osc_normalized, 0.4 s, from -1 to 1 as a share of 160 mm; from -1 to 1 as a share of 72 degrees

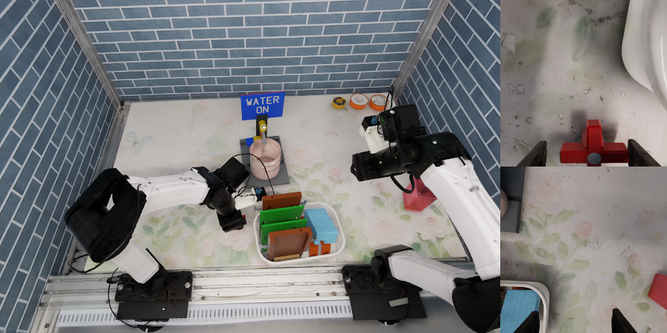R 236 -265 213, 46 8 -89, 17 -98 0, 59. L 193 84 31, 7 -25 -96, -96 -27 0, 69. Camera -179 35 836, 57 0 -82, -3 -100 -2

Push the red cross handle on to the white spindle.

[0.000, 0.000, 0.000, 0.000, 0.000, 0.000, -0.28, -0.001, 0.000, -0.001, 0.000, 0.000, 0.000, -0.50]
